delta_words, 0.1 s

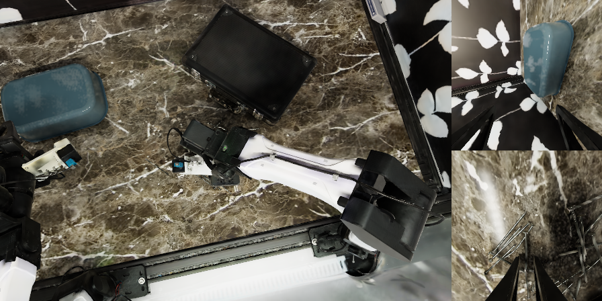R -10 729 98, -14 99 0, -7 -1 100, 22. L -415 593 133, -28 45 85, 13 89 -43, 92. Camera 747, 1 98 19, 100 -1 0

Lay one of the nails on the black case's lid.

R right 4 down 8 near 2 tipnear 1 tipright 1 close 1 L right 0 open 1
